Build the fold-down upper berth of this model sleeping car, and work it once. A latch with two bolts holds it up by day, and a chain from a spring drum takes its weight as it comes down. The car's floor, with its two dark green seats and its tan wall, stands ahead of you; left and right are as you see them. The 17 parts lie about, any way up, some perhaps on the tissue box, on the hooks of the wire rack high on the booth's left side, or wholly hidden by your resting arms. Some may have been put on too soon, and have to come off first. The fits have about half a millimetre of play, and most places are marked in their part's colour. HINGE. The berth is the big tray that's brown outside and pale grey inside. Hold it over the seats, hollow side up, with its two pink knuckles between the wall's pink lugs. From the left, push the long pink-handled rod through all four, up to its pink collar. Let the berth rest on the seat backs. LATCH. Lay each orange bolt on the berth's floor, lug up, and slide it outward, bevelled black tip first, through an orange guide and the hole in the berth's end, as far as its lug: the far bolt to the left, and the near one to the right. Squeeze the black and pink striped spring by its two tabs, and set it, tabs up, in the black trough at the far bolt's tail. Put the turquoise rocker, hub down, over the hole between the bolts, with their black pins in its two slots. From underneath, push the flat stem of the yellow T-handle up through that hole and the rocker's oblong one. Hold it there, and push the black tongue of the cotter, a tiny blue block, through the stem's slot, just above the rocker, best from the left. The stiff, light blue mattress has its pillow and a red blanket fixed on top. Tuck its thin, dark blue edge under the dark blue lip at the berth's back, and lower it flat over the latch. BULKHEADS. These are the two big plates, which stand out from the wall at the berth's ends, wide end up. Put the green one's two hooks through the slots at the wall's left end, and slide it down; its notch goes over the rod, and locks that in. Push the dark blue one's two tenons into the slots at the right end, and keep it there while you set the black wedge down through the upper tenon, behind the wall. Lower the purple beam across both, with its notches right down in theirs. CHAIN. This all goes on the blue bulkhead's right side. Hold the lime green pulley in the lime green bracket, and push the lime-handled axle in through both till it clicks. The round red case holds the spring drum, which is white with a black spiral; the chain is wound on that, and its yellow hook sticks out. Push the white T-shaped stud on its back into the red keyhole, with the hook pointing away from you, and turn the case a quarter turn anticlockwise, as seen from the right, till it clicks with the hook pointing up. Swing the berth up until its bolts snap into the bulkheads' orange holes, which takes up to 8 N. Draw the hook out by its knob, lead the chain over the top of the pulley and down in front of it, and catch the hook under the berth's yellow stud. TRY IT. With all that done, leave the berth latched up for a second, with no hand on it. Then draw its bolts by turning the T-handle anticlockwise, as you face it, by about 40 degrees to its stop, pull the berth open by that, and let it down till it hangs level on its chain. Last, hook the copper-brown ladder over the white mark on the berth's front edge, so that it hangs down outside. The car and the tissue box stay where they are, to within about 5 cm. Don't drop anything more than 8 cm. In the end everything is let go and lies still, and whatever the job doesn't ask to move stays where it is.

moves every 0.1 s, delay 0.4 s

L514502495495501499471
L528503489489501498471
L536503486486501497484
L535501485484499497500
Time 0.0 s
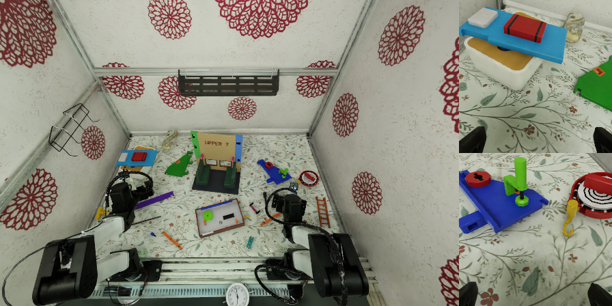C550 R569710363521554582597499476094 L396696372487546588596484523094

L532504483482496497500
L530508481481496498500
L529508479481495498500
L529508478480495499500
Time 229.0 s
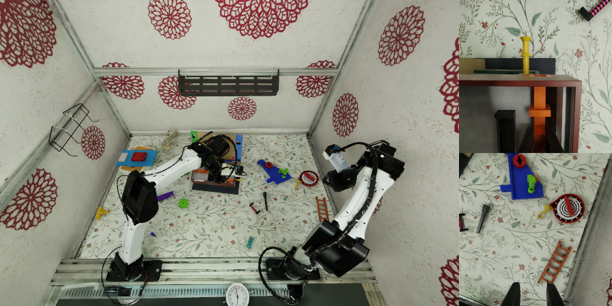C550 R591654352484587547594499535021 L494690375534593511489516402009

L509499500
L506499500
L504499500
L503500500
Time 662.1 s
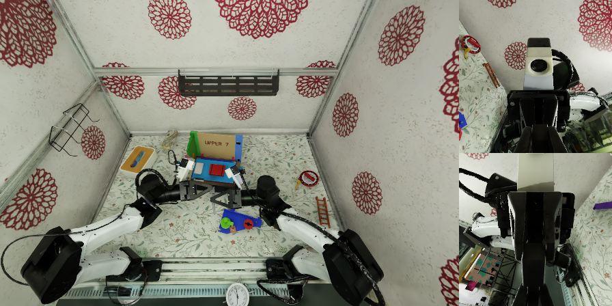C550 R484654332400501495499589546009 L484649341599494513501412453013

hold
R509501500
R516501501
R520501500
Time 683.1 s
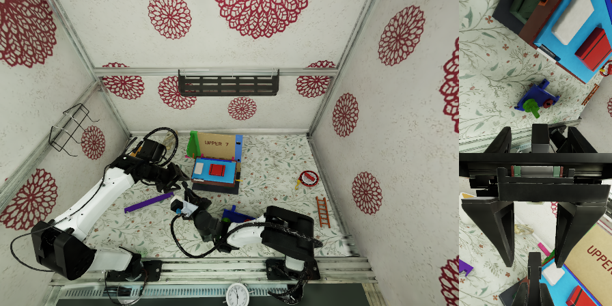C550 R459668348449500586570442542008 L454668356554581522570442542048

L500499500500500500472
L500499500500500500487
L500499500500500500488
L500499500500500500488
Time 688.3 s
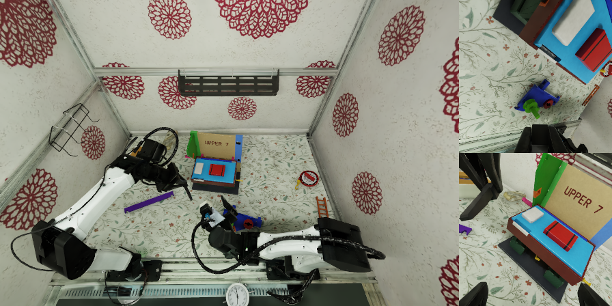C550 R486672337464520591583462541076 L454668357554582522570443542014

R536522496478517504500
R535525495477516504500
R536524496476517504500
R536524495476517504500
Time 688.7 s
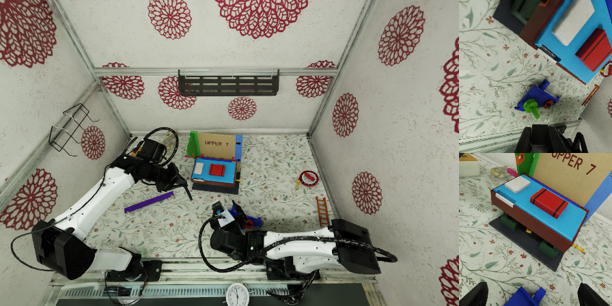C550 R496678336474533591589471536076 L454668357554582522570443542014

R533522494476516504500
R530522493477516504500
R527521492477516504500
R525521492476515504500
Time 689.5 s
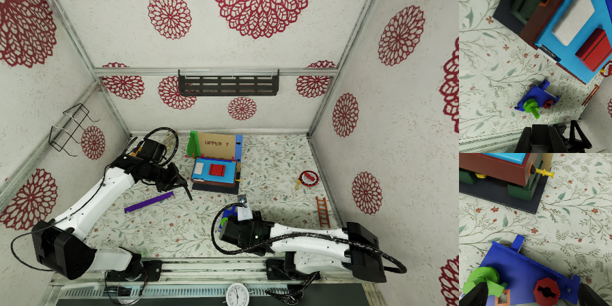C550 R514690334495567574599493513076 L454668357554582522570443542014

R506514491482509503500
R503513490483508502500
R501512491484508502500
R501511493484509502500
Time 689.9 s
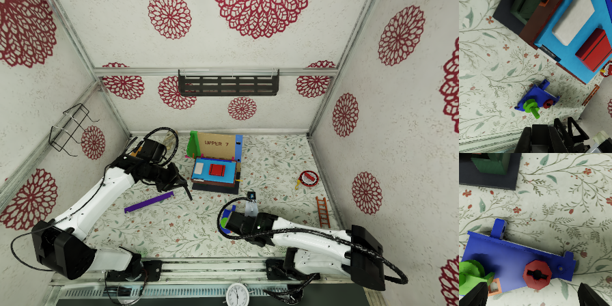C550 R520695333501581559600502496076 L454668357554582522570443542014

R500511494485509502500
R499510494485508502500
R498510494485508502500
R498508494486507502500
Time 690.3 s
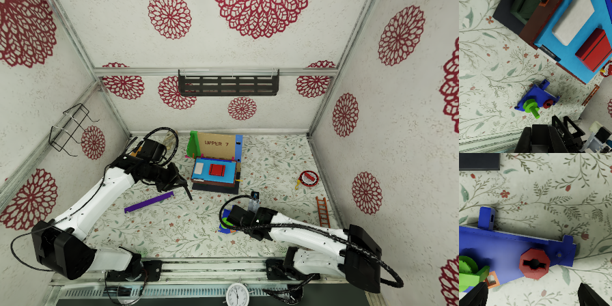C550 R521699331502589546599505486076 L454668357554581522570442542014

R498505494490504501500
R499503495493502500500
R500501497495501499500
R501501498496501498500
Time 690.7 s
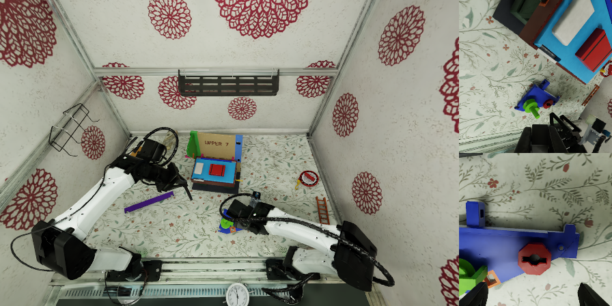C550 R521703330502594535597506477076 L454668357554581522570442542014

R502500498496501498500
R502500499497501498500
R502500499497500498500
R502501499
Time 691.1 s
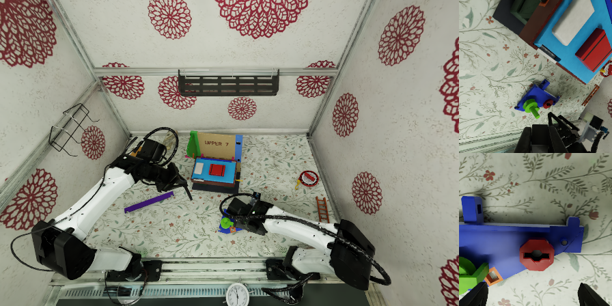C550 R520704329501595531596507475076 L454668357554581522570442542014

hold
hold
hold
hold
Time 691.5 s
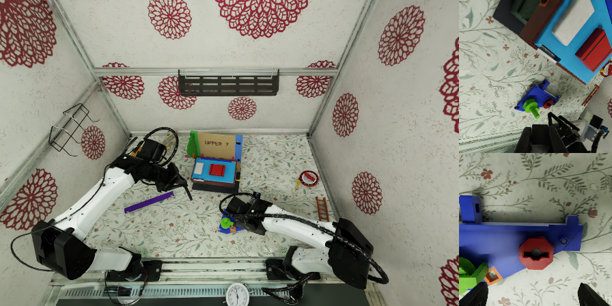C550 R520703329502596529596506473076 L454668357554581522570442542014

hold
R500509504
R500517506
R501522506
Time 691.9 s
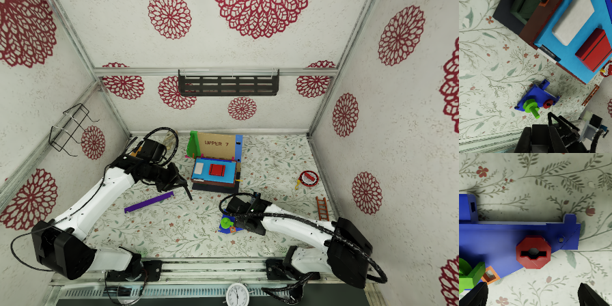C550 R521704329503596528596505473076 L454668357554581522570442542014

R501523505
R500520505
R499516505
R499514503
R499513502
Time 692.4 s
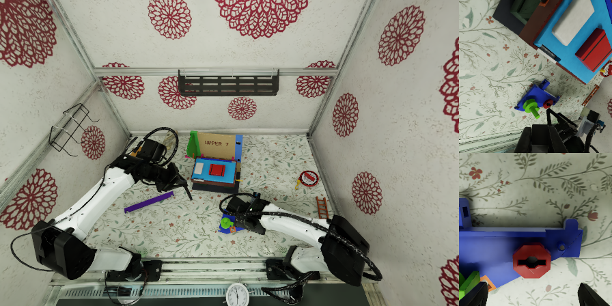C550 R521707330504596527596503473076 L454668357554581522570442542014

R500513502
R501514502
R501514502
R501511500
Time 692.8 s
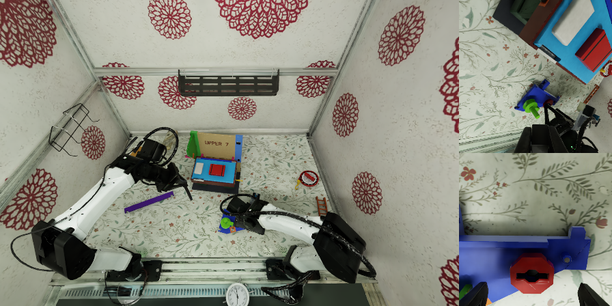C550 R521711332504596527596504473076 L454668357554581522570442542014

R501508499
R502506499
R502506498
R503506498
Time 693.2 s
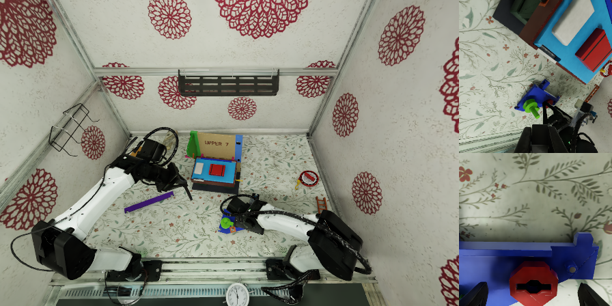C550 R521714333504596527596504473076 L454668357554581522570442542014

R503504498
R501502499
hold
hold
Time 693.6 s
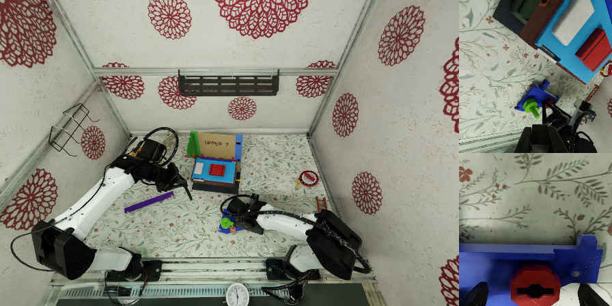C550 R521715333503596528596504474076 L454668357554581522570442542014

hold
hold
R500500500500500500460
R500500500500500500460
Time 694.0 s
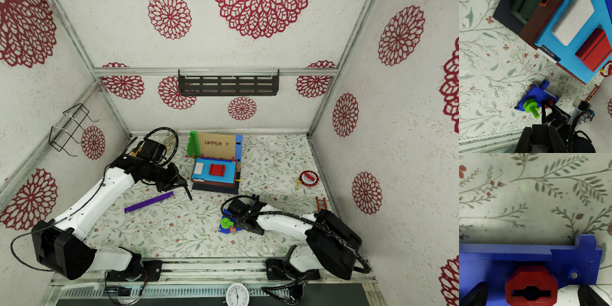C550 R521716332503596528596504474076 L454668357554581522570442542014

R500500500500500500460
R501500499500500499460
R501500499500500499460
R501500499500500499460
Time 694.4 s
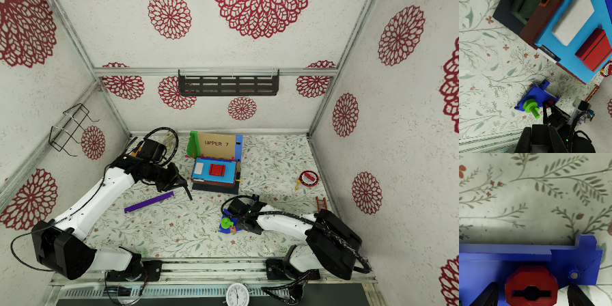C550 R521716333503596528596505474050 L454668357554581522570442542014

hold
hold
hold
hold
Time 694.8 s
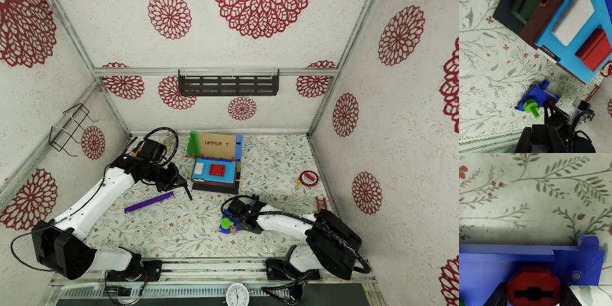C550 R521716333503596528596505474042 L454668357554581522570442542014

R501489501
R501477500
R501467500
R498458502
R495466505502500503490
R496478504502500503490
R498489502
R497491503
R495491505502500503490
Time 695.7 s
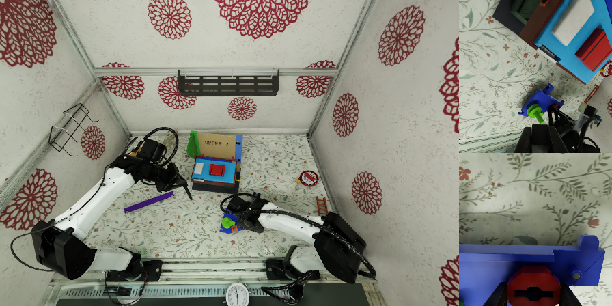C550 R522709332505596526596502474042 L454668357554581522570442542014

R493490506503500504490
R493491506503500504490
R494492505503500504490
R496495503
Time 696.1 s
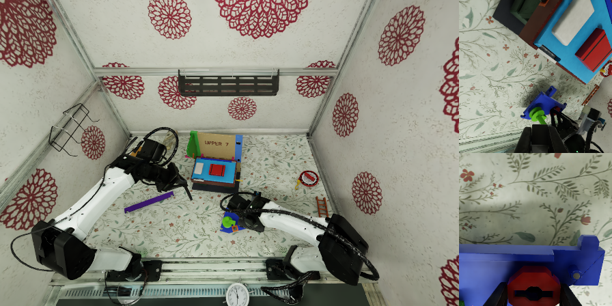C550 R523707331507597525596500474042 L454668357554581522570442542014

R497498502
R497500502
R498500502
R498500501
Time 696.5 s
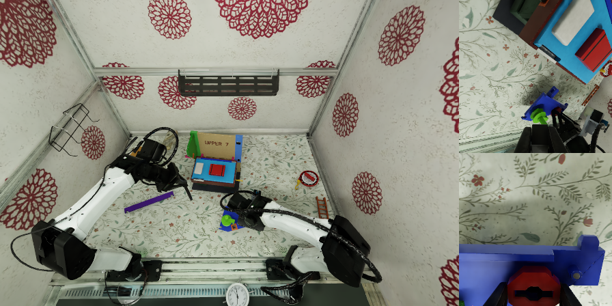C550 R522705332504596527596503474042 L454668357554581522570442542014

hold
hold
hold
R510491508501499507490 L506488504506505502490
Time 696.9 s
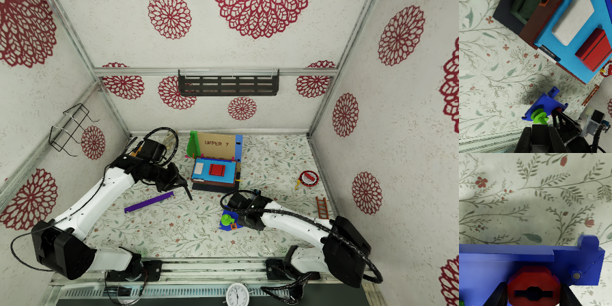C550 R522704332504596528596504474042 L454668357554581522570442542014

R521481516502498515490 L512476508512509504490
R526474522504497521490 L516471512517512506490
R524476519504493522490 L515477514518513509490
R513484515502488522490 L513490515517513511490
R506488515501485523490 L513496517518513512490
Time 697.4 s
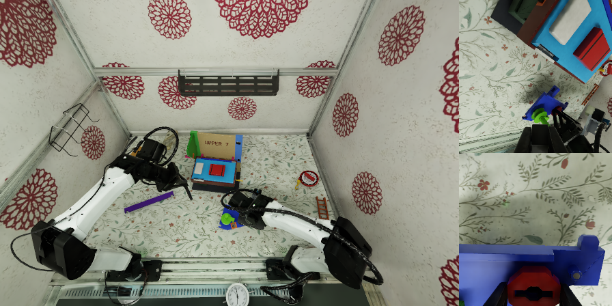C550 R523703334500596528596508472042 L456666357554581523571441539014

R498487516502484525490 L513497519519513512490
R491484517504484528490 L514495521521513511490
R485482520506484530490 L515494524523513510490
R482478523507485531490 L516495524524513510490
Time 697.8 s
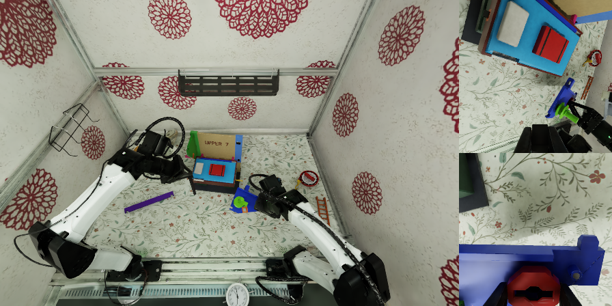C550 R535693344481592535590531469042 L462656359555578530577439516014

R479474526509486532490 L517496525524513510490
R478472526510487532490 L518497525524513510490
R478473526511488533490 L518499526524513510490
R478473525510489533490 L518499526525513509490
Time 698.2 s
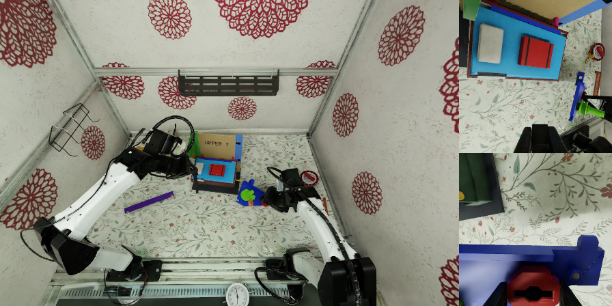C550 R538691349460585534582550473042 L467654362554576536583444493014

R477473525510489534490 L519500526525513509490
R475471525511489534490 L519503525524513510490
R473472525511490534490 L519507525524513510490
R472473525510491535490 L519509524523513510490
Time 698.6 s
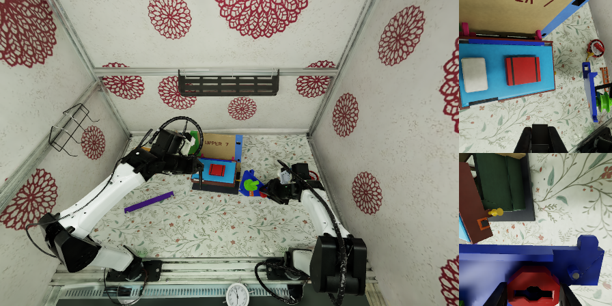C550 R536687358438570535568570479042 L473652366555571543583454470014

R469477523508491535490 L519508524524513510490
R466482519507491535490 L520504524524513510490
R463483517507490533490 L521502523524513510490
R463480515508490530490 L520501522523513509490
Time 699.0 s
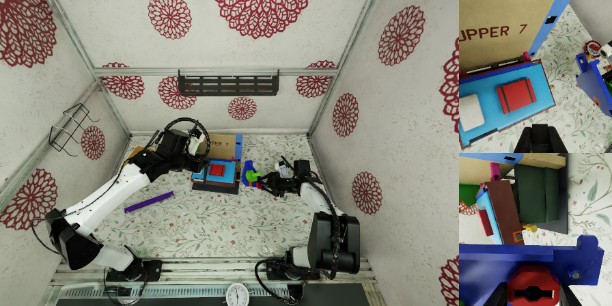C550 R532683367421549536548587488042 L479650371558565550580468449014

R470477510509491524490 L514502519518509507490
R472480508509491520490 L508502515513505505490
R476483505508492516490 L505503511508502503490
R480485502508493512490 L503505509505500502490
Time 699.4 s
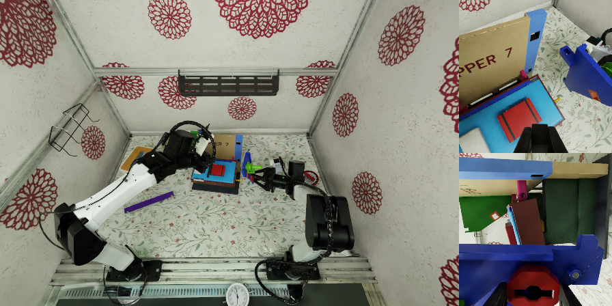C550 R525684376411525537523597490042 L485650375561558554573486433014

R487484498508494508490 L502507508503499502490
R490485500508495505490 L502508507
R492489501506496503490 L501509506
R492495502504496502490 L501508504
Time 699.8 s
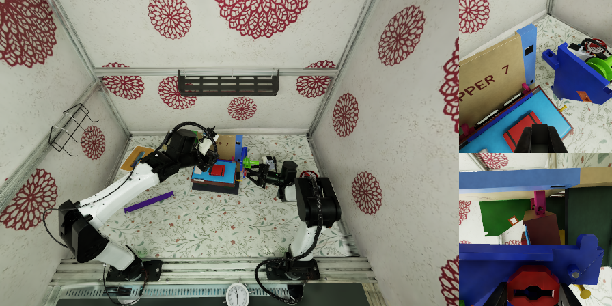C550 R518683381407508535506600492042 L487649378563554556568497427013

R492500502503496501490 L500505502
R492503502502497501490
R492504502501497501490
R493503500501497500490
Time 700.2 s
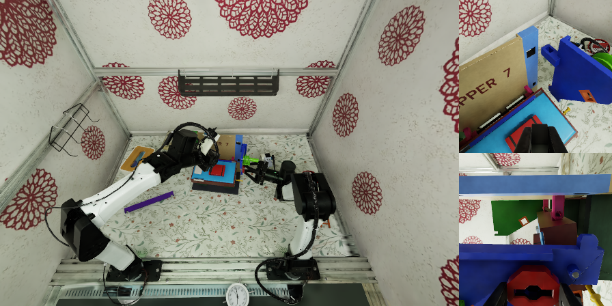C550 R516680384406502533501600498042 L488650379562554557568499427013

R494501498502497500490
R495501497
R496502496
R496502496
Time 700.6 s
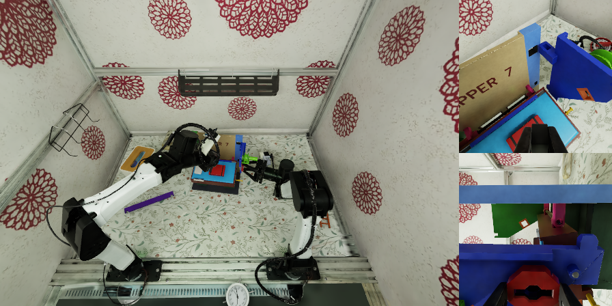C550 R515680386405501532500600498042 L488651380561554558569500427014

R496502496
R496502497
R497502497
R499501498
hold
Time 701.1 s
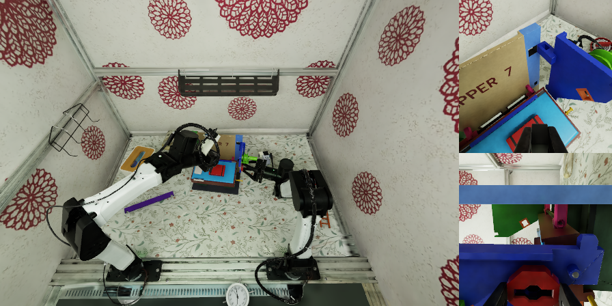C550 R515680386405501531500600499042 L488651380561554558569500427014

hold
hold
hold
hold
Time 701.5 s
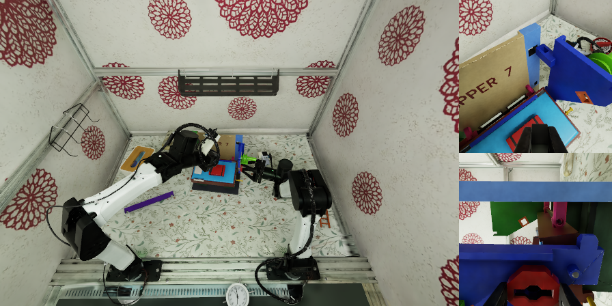C550 R514680385405500531500600499042 L488651380561554558569500427014

hold
R497502499
R494503500
R492503500
R492503500
R496501503
R499500507
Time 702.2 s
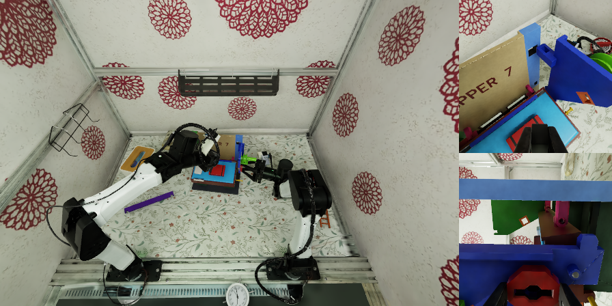C550 R513680385405500530500600500042 L488651380561554558569500427014

R500500508
R500499508
R500497507
R500497507
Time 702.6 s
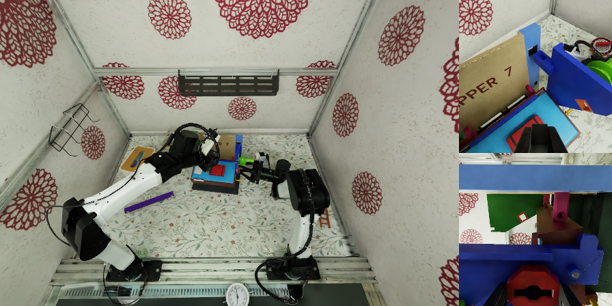C550 R511681384404500527500600499042 L488651380561554558569500427014

R500497507
R500497506
R500499503
hold
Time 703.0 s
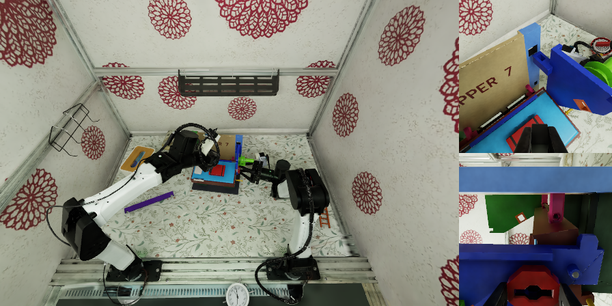C550 R511682384404501528500600499042 L488651380561554558569500427014

hold
hold
hold
R500501501499499500490
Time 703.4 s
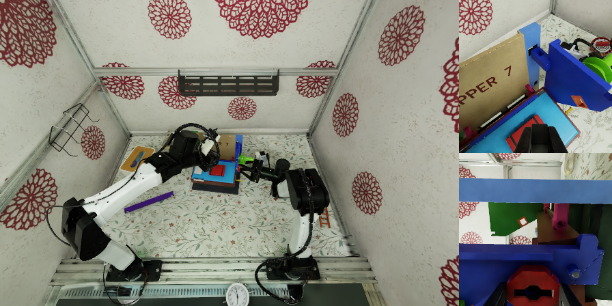C550 R511681386404500530500600500042 L488651380561554558569500427014

R500501503
R500500504
R500500504
R500501502
R501502502
R501502502
